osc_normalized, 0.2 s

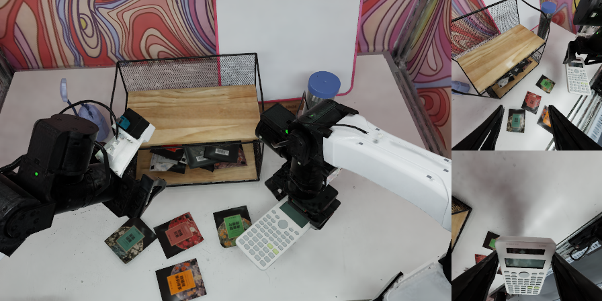R 198 -157 120, -4 -3 -100, -77 -64 5, 78. L 222 116 243, 53 -52 -67, -69 -72 1, 66. Camera -120 -1 790, 57 -3 -82, -6 -100 -1

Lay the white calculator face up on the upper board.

[0.005, 0.024, 0.001, 0.006, -0.007, 0.018, 0.20, -0.184, -0.220, -0.136, -0.027, -0.007, -0.082, -0.41]
